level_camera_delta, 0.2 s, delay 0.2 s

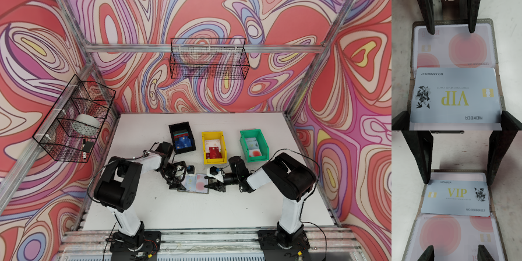R 54 857 379, -91 41 5, 6 1 100, 42. L -52 852 387, 62 78 -6, -12 1 -99, 85. Camera 878, 0 77 64, 100 0 0

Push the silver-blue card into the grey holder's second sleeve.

R506513495494502494501 L498499501500499504494
